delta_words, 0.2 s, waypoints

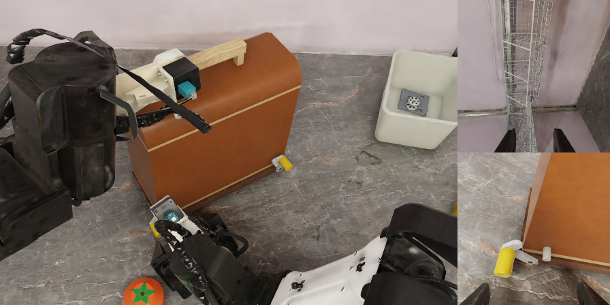R -51 634 306, -44 47 76, 79 -20 58, 70. L -144 346 390, -16 14 98, 9 99 -13, 30. Camera 681, 3 81 59, 100 -4 0

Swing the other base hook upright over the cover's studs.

R left 11 down 2 away 11 ccw 1 tipleft 2 close 1 L right 0 tipaway 0 open 1
